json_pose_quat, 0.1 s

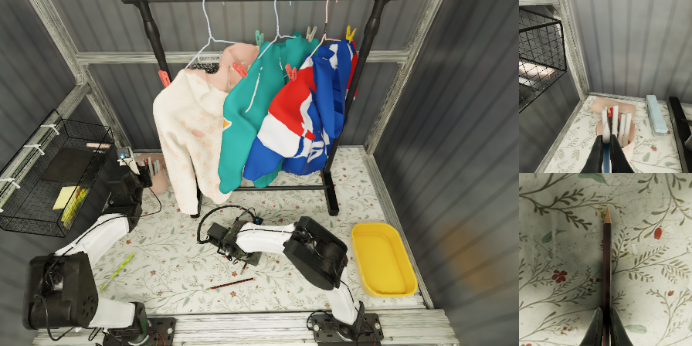R 232 -21 17, 30 -16 -94, -43 -90 1, 8. L 453 366 241, 93 30 -22, 28 -96 -9, 5. Camera -125 -58 889, 64 0 -77, -2 -100 -1
{"right": {"position": [0.232, -0.021, 0.017], "rotation": [0.045, 0.960, -0.218, 0.167], "gripper": 0.008}, "left": {"position": [0.453, 0.366, 0.241], "rotation": [0.124, -0.776, -0.084, -0.613], "gripper": 0.005}}

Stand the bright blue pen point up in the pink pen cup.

{"right": {"position": [0.233, -0.021, 0.016], "gripper": 0.000}, "left": {"position": [0.474, 0.369, 0.244], "rotation": [0.126, -0.767, -0.084, -0.624], "gripper": 0.000}}
